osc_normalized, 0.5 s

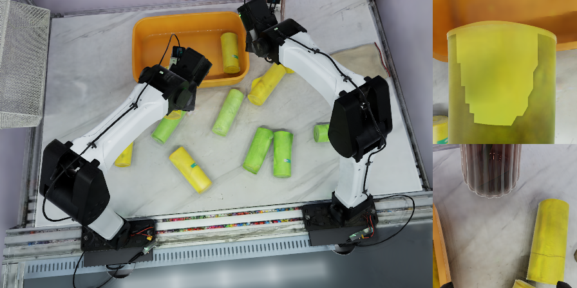R 488 -161 143, 60 -26 -76, -28 -95 10, 69. L 340 122 142, 44 17 -88, -11 -96 -24, 46. Camera -45 31 909, 30 -2 -95, -9 -100 -1

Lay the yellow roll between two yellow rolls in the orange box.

[-0.062, -0.201, -0.073, 0.038, -0.014, -0.111, -0.50, 0.368, 0.175, 0.000, 0.085, -0.008, 0.064, 0.99]
